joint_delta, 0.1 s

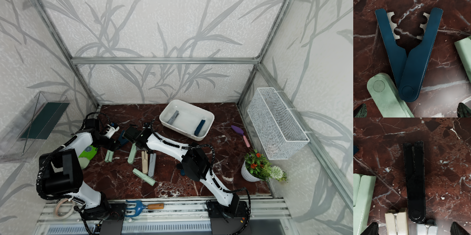R joints 59 135 123 -60 22 54, 329 112 104, 46 5 -89, 3 -100 -4, 71. L joints 12 94 58 -35 17 36, 352 330 78, 37 -21 -91, -46 -89 2, 91. Camera -108 -38 891, 63 -2 -78, -2 -100 1

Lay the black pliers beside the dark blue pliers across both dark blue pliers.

R504517501495518493501 L499485512503511499501
